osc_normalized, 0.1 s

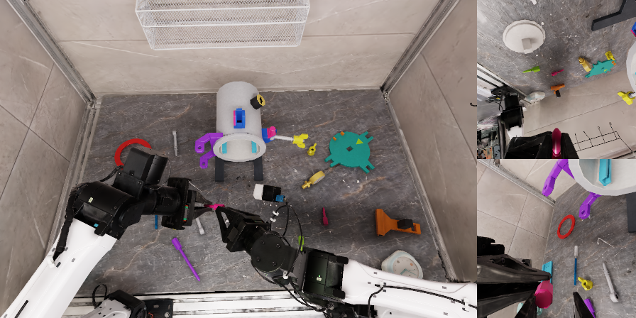R 202 52 246, 71 62 -32, 16 -58 -80, 31. L 220 96 243, 12 -67 -73, 95 -14 29, 6. Camera 33 30 838, 45 -2 -89, -4 -100 0

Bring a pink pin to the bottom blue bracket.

[0.007, 0.003, -0.005, -0.003, 0.003, -0.003, 0.34, 0.000, 0.000, 0.000, 0.000, 0.000, 0.000, 1.00]
